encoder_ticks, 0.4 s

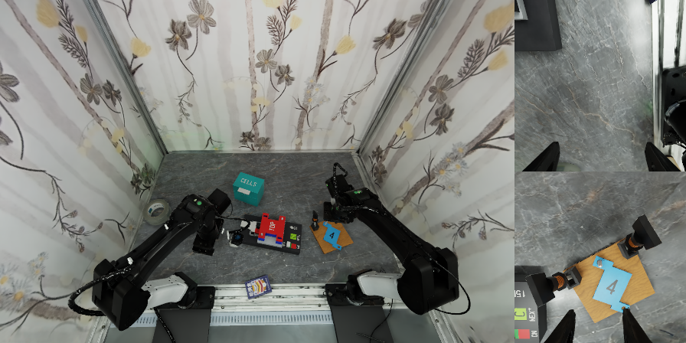R joints 16 74 57 -59 9 24, 256 -257 140, 27 -8 -96, -16 -99 4, 43. L joints -32 70 61 -81 1 69, 153 211 159, -1 2 -100, -98 22 1, 80. Camera -130 52 908, 63 -1 -78, -2 -100 0
2236,2888,2702,1375,2150,2320,43,1679,2847,2741,1121,2055,2833,80

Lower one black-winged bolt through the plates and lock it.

2248,3055,2950,1181,2074,2129,37,1679,2847,2741,1121,2055,2833,80
